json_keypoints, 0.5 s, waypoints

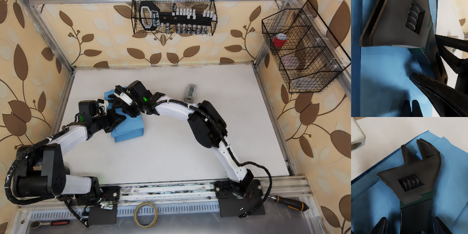R 386 183 97, 36 66 -66, 88 -48 0, 48. L 327 197 92, 52 -59 -61, 20 -62 76, 0. Camera -140 -21 875, 51 -3 -86, -5 -100 1
{"right": {"points": [343.3, 103.7, 176.0, 356.6, 199.5, 97.4, 416.1, 167.0, 97.1]}, "left": {"points": [264.3, 268.1, 165.6, 328.5, 190.5, 99.5, 324.6, 202.9, 84.3]}}

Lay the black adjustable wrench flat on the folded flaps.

{"right": {"points": [325.7, 39.4, 228.2, 340.3, 136.5, 151.4, 400.0, 103.6, 151.3]}, "left": {"points": [240.6, 298.4, 222.6, 303.8, 220.1, 156.4, 299.9, 232.4, 141.2]}}
